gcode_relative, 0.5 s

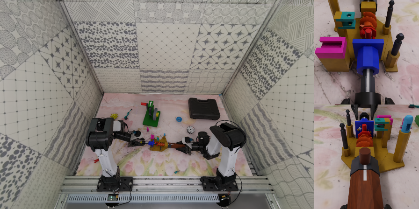R 221 -83 24, 12 96 -27, 99 -12 -2, 32. L 248 167 32, -10 -88 -47, -99 11 1, 37. Camera -116 76 888, 64 -1 -77, 0 -100 2

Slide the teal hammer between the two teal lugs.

T1 G91 G1 X0.0 Y0.0 Z0.0 A0.0 B0.0 C0.0 S0.0
T2 G91 G1 X29.4 Y42.9 Z54.6 A7.9 B5.3 C11.2 S37.4
